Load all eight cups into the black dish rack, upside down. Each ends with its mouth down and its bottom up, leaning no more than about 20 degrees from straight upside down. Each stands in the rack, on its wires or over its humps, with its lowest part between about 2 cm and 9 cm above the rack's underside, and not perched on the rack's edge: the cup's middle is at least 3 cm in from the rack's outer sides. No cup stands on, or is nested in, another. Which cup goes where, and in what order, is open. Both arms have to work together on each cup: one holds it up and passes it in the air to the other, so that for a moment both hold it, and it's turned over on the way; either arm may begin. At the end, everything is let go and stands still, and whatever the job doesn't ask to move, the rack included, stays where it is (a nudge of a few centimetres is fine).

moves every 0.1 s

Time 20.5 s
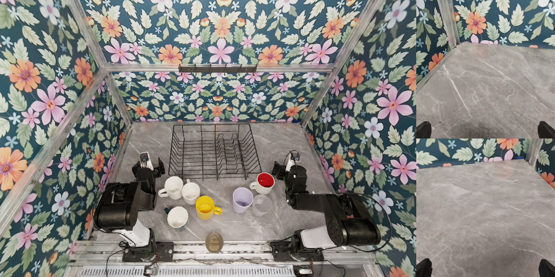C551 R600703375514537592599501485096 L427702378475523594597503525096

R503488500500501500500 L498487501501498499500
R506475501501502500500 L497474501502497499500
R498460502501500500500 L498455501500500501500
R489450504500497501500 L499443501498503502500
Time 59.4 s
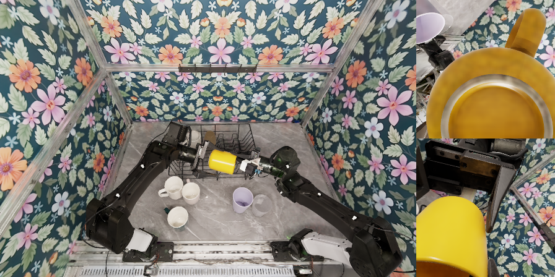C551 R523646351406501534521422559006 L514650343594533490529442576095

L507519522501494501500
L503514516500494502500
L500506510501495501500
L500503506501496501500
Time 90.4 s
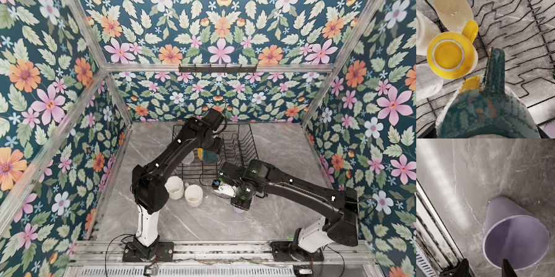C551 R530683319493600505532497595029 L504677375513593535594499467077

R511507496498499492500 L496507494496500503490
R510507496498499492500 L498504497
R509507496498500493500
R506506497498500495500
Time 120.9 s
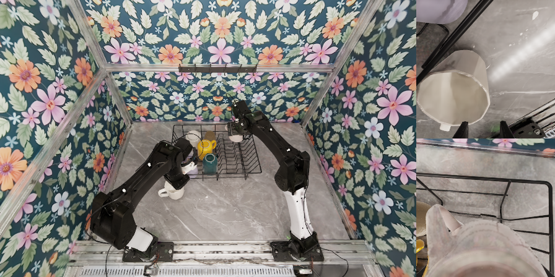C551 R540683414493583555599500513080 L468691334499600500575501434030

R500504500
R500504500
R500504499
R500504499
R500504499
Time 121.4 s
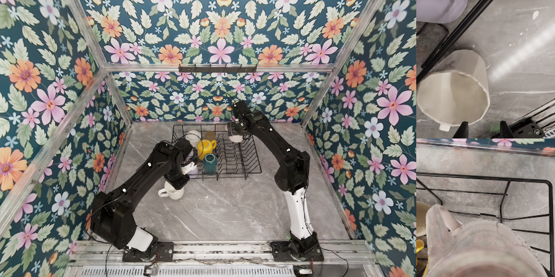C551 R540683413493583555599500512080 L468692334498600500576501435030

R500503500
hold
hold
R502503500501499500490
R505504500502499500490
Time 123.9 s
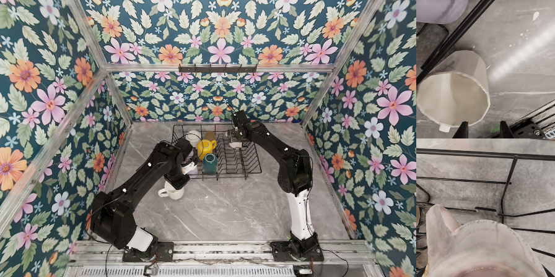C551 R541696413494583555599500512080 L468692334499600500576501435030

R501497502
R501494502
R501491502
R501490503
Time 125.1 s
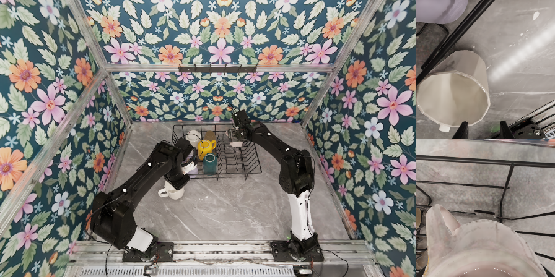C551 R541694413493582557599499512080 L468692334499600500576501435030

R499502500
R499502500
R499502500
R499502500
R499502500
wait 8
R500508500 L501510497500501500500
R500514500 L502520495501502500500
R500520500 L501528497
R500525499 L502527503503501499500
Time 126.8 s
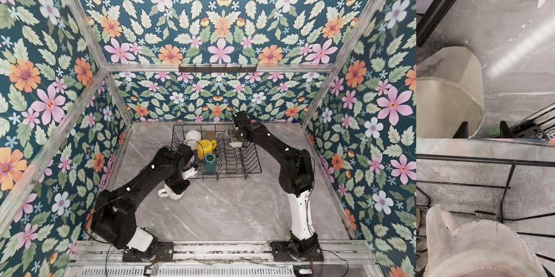C551 R541696413493582557599500513080 L467700331496600496575500434030

R500525499 L503522509505500498500
R500522500 L504520510505500498500
R499517502 L504512508504500498500
R500516501 L504506507503500498500
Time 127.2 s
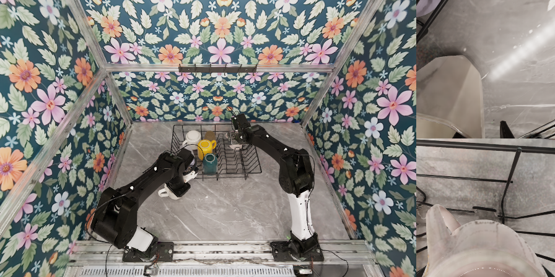C551 R541699413493581558599500513080 L467706332497600498575500434030

R500515501 L503501506503500498470
R500516499 L502500505502500499470
R500516499 L501500503501500500488
R500515499 L501500502501501500494
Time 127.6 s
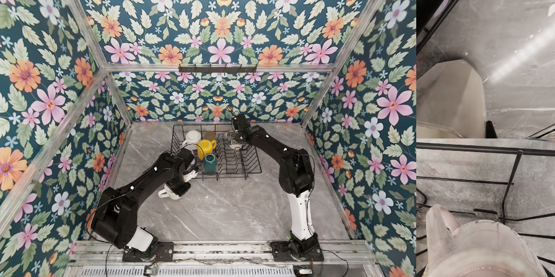C551 R541700414493581558599500513080 L468706333498600499575501434006

R501515498498500499515 L503494493501499497494
R501515498498500499515 L505488484501498494494
R501503498498500499513 L516486478505499484494
R502494494496499499500 L527484473509500474494
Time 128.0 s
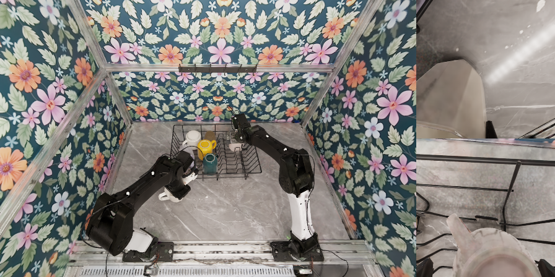C551 R541698415492579561599500512093 L469705328504600500575497434006

R502480494495499497500 L538477481517506467494
R502466496496499496500 L547471490523511463494
R502457494496499498500 L553465500527516463494
R505463487492499498500 L555459505531519463494
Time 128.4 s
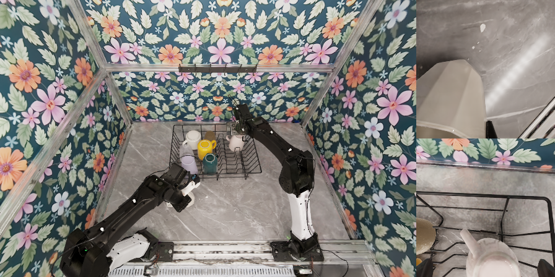C551 R540681418491575566599502512093 L479702320534593514566487426006

R506482468484501507500 L555455507532521462494
R504496453478503516500 L556452507533523462494
R502504438472505526500 L556446509535524461494
R501492430471508533500 L557439512539525460494
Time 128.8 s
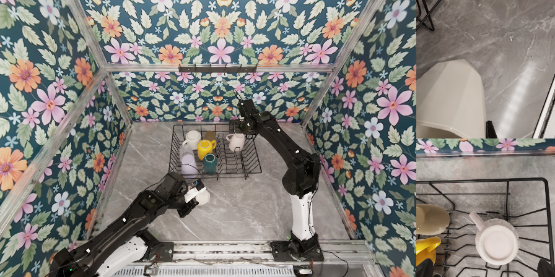C551 R541677409482581555598517507093 L491698318562575524547488413006

R497477429471511538500 L553430520544523461494
R494471429471512539500 L549421526549521461494
R491475428468512539500 L543412532553519463494
R491482427464511538500 L539406534557517464494
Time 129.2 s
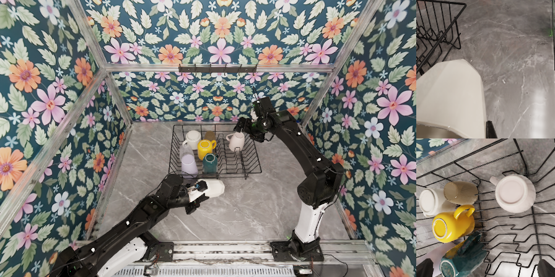C551 R543666393459580544586551489093 L502691324583548529531504405006

R490484427461511537500 L531405532557514467494
R490482427460511537500 L525404528558512469494
R490480427458511536500 L519410519553510473494
R489476428458510535500 L514416513548509477494
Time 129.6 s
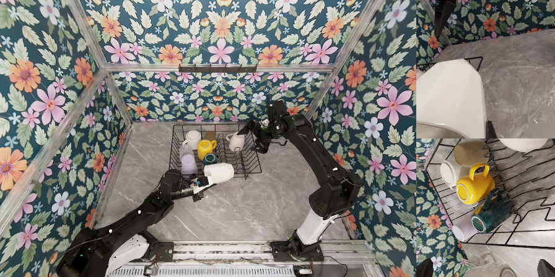C551 R542661376437573528562568461093 L510679334592521533526530408006

R487474430456509534500 L508429505539507482494
R486474431454507534500 L503440500531505486494
R483476436454504532500 L501448498525503488494
R481476441454501530500 L500453498521502490494
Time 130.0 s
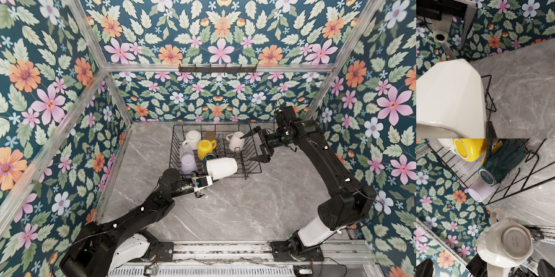C551 R539654360419558512537565433093 L511673336594510532525541412006

R480479453460498524500 L500457499519501490494
R481482461465497520500 L500459499518501491494
R487487471474497514500 L500460499517501491494
R491493476480497509500 L499464499515501492494
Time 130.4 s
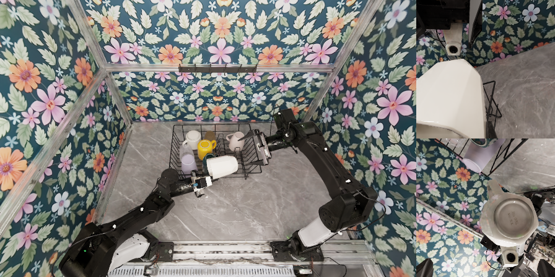C551 R535650354411545500527553420093 L511669335595505531525546415006

R495495481486497506500 L500470500512500493494
R497497483488497505500 L500478501508500495494
R497498483489497504500 L500487501505500497494
R497499484489497504500 L500495501
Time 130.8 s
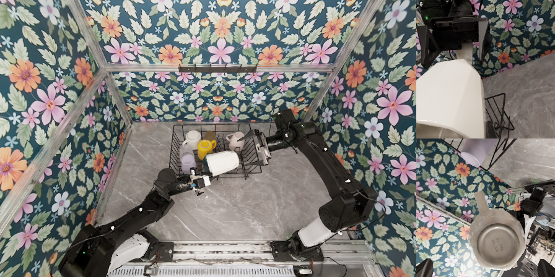C551 R534649353410543498526550418093 L512663336595497531528553420006

R498499486490498503500
R499500489493498502500 L500502501
R500499493496499501500 L500503501
R500500497 L500503501
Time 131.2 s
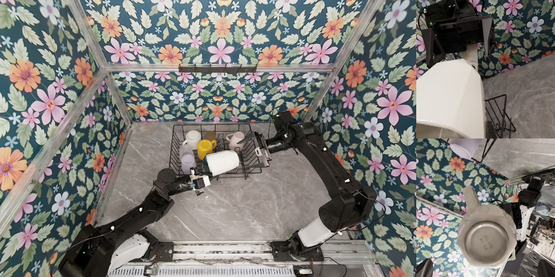C551 R534649349409540493526545414093 L512662336595496531528553420006

L500503501
L500503501
L500503501
L500503500
L501503500
L501503500
L500502500
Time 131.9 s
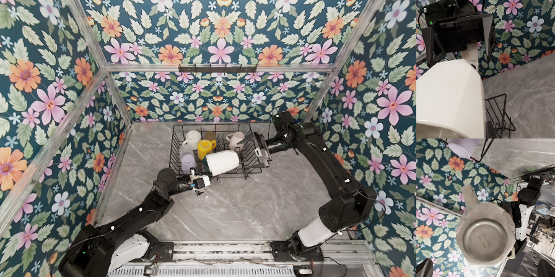C551 R534649349409540493526544414093 L511662336595497531528553420006

hold
hold
hold
hold
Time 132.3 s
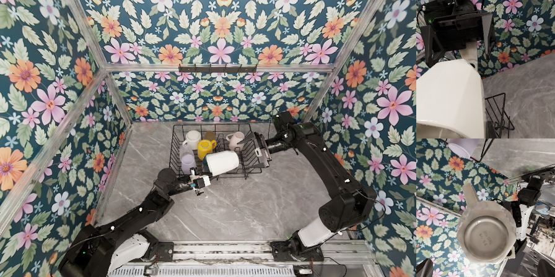C551 R534649349409540493526544414093 L511663336595498531527552419006

hold
R487502496501499499500
R474505492500498497500
R467510493500499498500
R467513500
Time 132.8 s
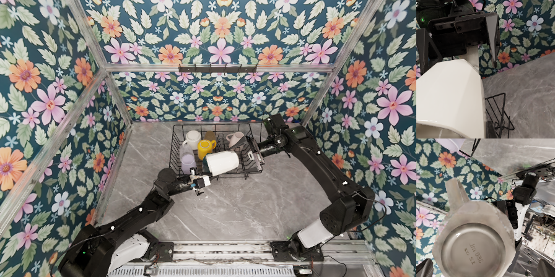C551 R525652345410541487532543415093 L511663336595498531527552419006

R472514507502505500500
R473511510503505500500
R481505509502504500500 L500498501
R490500509503504500500 L500497501
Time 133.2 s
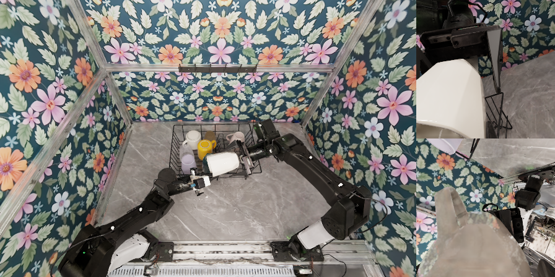C551 R518655344410541488531543415093 L512663335595498530526552419006

R497498510502504500500 L500497501
R500500509502503499500 L500497501
R500500507502503499460 L500498501
R500500506502502500460 L500498501
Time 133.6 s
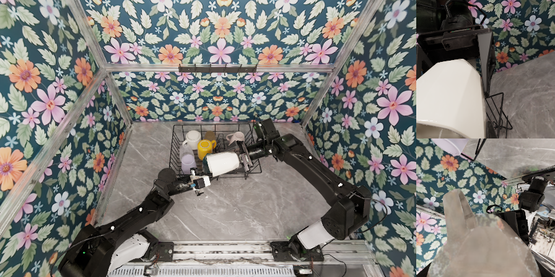C551 R517655346409541490529543415078 L512663335595498530526552419006

R500499504501502500460 L500498501
R500500504501501500460 L500498501
R500500504501501500460 L500498501
R500500504 L500498501
R500500504 L500498501
R500500503 L500498501500499499524
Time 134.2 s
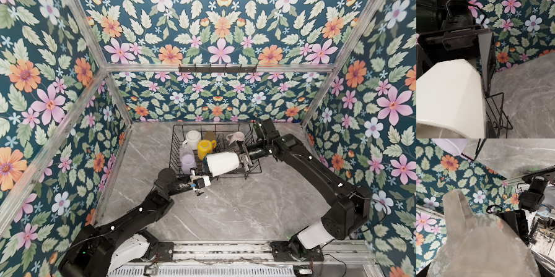C551 R517655346409542491529543415078 L512663336595498531527552419009

R500500503 L500498501500499499524
L500501500499500500519
R499497498 L500516498494502504500
R499498498 L501517497494502504500
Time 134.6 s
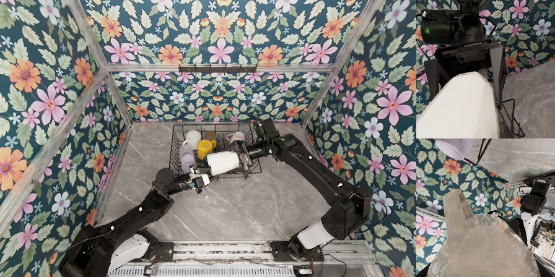C551 R518656347410543493527543414078 L511658337594492533531556423030

R499497498 L501517496494502504500
R499497498 L501517497494502504500
R499498498 L490517493494502504500
R499498498 L480517489494502504500
R512497501499499502490 L466514484496501503540
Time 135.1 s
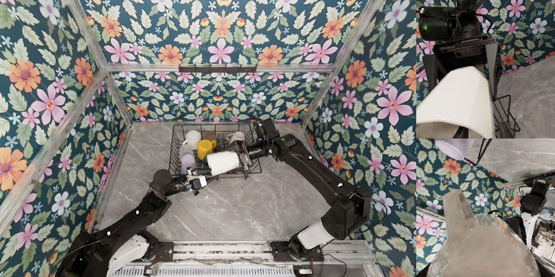C551 R518656347410543493528544414078 L507660335594494532530555422039

R525495505497499502490 L459511481496502502540
R527498512507499498490 L464513500495500502540
R522500517518498494490 L472515520493498502527
R514502519529493488490 L483517529491498502518
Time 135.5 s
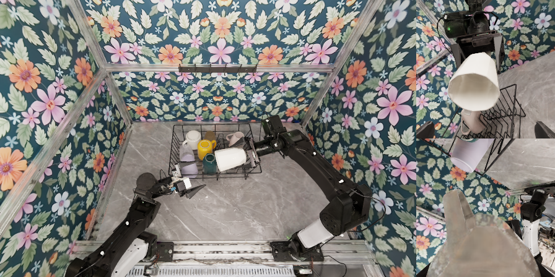C551 R526657352411546498528550418078 L495661337593495537533556424093

R513506522536491483490 L486512528493498501505
R515509529539489479490 L492499514
R517514530540488475490 L496490505
R518515531539485473490 L500493501
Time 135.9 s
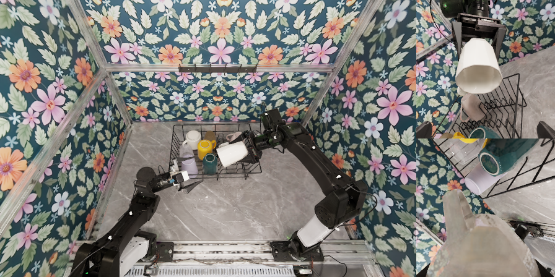C551 R529659361420560508546569444078 L492664342592497538534553422095

R519515531538484471490 L500496502
R518514530536481469490 L500497503
R518514529535480468490 L499498503
R518513529533478466490 L499499503
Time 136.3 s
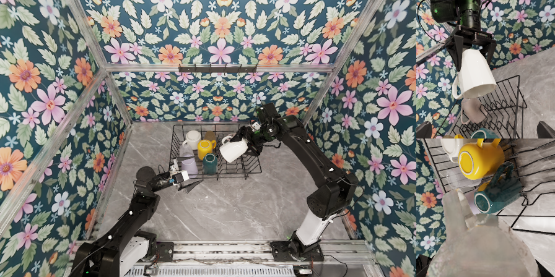C551 R533662371436575519572566479078 L492663342593497538533554422095

R520513529532477465490 L499500502
R521514530529476464490
R522515531528475462490
R521516529524475462490
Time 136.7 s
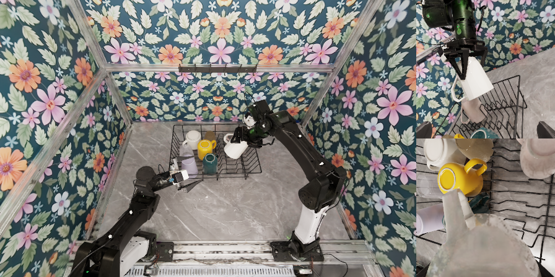C551 R536667381456585528590542514078 L492663342592497538534553422095

R521517528521475462490
R520518524517479466490
R519519521514482470490
R516521514510489479490
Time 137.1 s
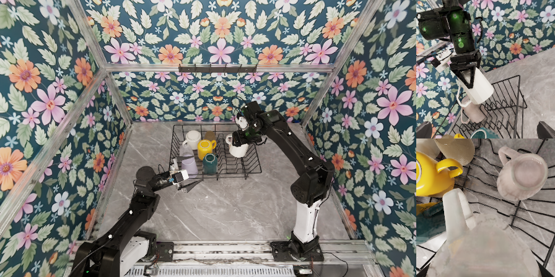C551 R540674387474591532591512539078 L492663342592497538534553422095

R511525509507494487490
R508519506505498492490
R505505505505500495490
R503489508508500497490
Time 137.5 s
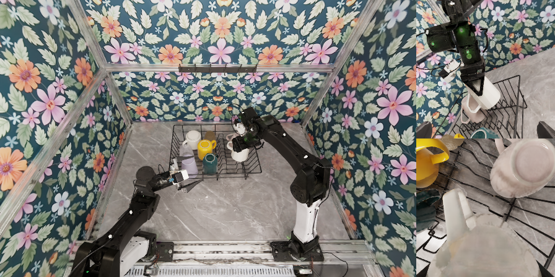C551 R541682387480593530590506543078 L492663342592497538534553422095

R502487508508501498490
R503488505507501498490
R504488504506502498490
R504489502505501498490
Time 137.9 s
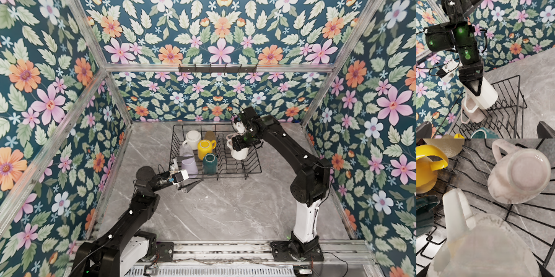C551 R541682389481592533590503544078 L492663342592497538534553422095

R504490500503501499490
R502491499
R501494499
R500498499
